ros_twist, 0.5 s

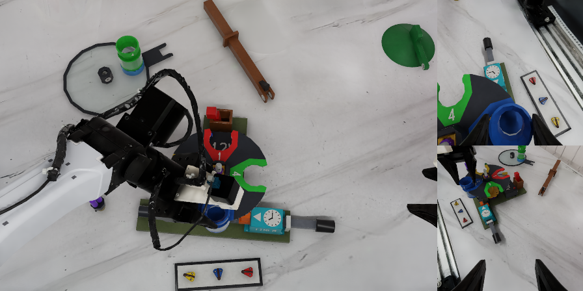R 198 -281 222, 41 67 -62, 85 -52 0, 54. L 204 12 128, -23 -68 -70, -94 35 -3, 44. Camera -10 16 853, 41 -1 -91, -1 -100 1

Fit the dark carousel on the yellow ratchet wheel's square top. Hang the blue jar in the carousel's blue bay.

right_twist: {linear: {x: 0.000, y: 0.000, z: 0.000}, angular: {x: 0.00, y: 0.00, z: 0.00}}
right_gripper: {position: 0.055}
left_twist: {linear: {x: 0.021, y: -0.002, z: -0.007}, angular: {x: 0.00, y: 0.00, z: 0.00}}
left_gripper: {position: 0.000}
